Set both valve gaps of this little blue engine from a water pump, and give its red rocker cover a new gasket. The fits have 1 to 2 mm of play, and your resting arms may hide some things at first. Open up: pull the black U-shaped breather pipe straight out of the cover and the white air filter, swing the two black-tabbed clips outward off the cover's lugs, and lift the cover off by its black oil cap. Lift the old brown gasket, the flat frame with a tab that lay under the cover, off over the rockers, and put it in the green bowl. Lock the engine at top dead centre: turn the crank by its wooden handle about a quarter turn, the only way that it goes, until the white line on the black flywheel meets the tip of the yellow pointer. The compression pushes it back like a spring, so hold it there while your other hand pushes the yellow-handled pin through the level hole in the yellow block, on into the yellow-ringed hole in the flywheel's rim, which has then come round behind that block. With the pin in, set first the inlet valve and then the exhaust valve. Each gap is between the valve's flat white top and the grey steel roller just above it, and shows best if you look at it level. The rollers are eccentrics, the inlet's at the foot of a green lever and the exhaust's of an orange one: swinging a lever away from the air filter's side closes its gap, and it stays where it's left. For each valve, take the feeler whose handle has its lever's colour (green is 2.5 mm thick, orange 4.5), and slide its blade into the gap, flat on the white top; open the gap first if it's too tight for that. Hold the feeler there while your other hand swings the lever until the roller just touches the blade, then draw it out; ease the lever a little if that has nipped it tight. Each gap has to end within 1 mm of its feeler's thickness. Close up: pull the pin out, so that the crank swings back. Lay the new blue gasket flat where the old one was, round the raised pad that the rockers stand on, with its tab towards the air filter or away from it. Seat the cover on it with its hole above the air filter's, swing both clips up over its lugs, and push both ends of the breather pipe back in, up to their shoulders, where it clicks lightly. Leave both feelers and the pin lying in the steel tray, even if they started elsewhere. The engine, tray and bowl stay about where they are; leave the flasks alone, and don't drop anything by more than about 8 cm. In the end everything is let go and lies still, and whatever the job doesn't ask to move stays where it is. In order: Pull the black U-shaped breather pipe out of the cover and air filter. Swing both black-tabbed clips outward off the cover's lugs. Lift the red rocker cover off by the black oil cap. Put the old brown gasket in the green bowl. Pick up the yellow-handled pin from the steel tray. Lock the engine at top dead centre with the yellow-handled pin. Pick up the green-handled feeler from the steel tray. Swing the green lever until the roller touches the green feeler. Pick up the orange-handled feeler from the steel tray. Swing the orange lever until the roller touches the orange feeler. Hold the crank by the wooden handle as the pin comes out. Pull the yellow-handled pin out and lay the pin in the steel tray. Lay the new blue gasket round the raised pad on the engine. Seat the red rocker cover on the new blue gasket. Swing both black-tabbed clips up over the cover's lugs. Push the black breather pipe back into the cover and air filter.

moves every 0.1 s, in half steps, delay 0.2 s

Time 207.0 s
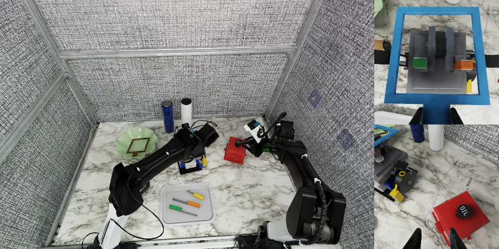C547 R565670380445560558572501569029 L502677371492584553596492527027

L520538495500506492490
L520532493500506492490
L520522493500506492490
L518516493500506494490
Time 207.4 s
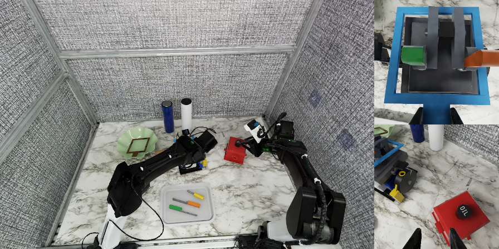C547 R565670380445560558572501569029 L502685371492585553596493527027

L517510491498506494490
L515508489498506496490
L507508488498504500490
L501510490498500504490
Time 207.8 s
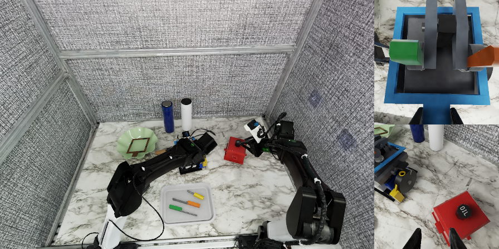C547 R565670380445560558572501569029 L502687371492584553596492527027

L501508490
L505508486
L509508486
L513508485
L515506487
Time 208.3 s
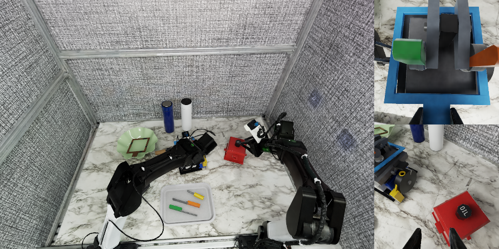C547 R565670380445560558572501569029 L502687371492584553596492527027

L515506491500502502490
L512510497504500502490
L510514503506500504490
L510518503508502508490
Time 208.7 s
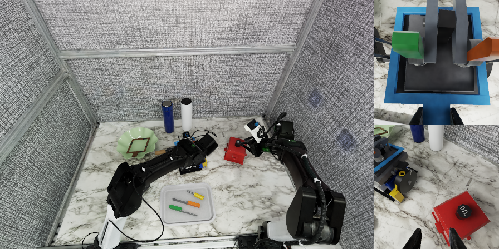C547 R565670380445560558572501569029 L503687370492584553596492527027

L508522500505504512490
L508528498505504514490
L506536496503504516490
L506540496503504516490
